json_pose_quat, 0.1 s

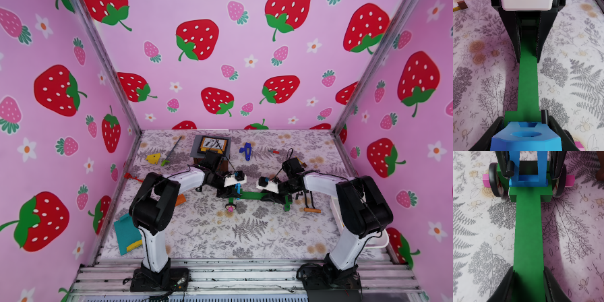R 308 -99 46, 6 71 -70, 100 -9 0, 28. L 320 14 74, -5 -77 -64, -100 8 -3, 45. Camera -122 61 885, 64 0 -77, -1 -100 -1
{"right": {"position": [0.308, -0.099, 0.046], "rotation": [0.260, -0.680, -0.624, -0.284], "gripper": 0.028}, "left": {"position": [0.320, 0.014, 0.074], "rotation": [0.305, 0.610, -0.669, 0.297], "gripper": 0.045}}

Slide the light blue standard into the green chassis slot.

{"right": {"position": [0.310, -0.099, 0.046], "rotation": [0.258, -0.682, -0.622, -0.286], "gripper": 0.000}, "left": {"position": [0.323, 0.014, 0.070], "rotation": [0.300, 0.609, -0.671, 0.297], "gripper": 0.044}}
